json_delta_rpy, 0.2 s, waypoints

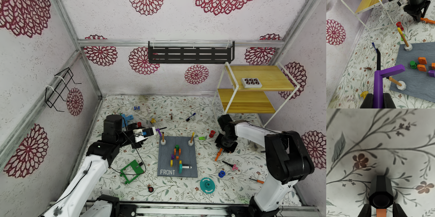R 315 -245 19, 4 -2 -100, -59 -81 -1, 28. L 286 146 244, 52 -74 -43, -81 -26 -53, 10. Camera -74 76 833, 65 2 -76, 2 -100 -1

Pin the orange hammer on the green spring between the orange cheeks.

{"right": {"grip": 0.00}, "left": {"position": {"x": 0.1, "y": 0.0, "z": 0.1}, "rotation": {"roll": -0.1, "pitch": -0.1, "yaw": 0.0}, "grip": 0.00}}
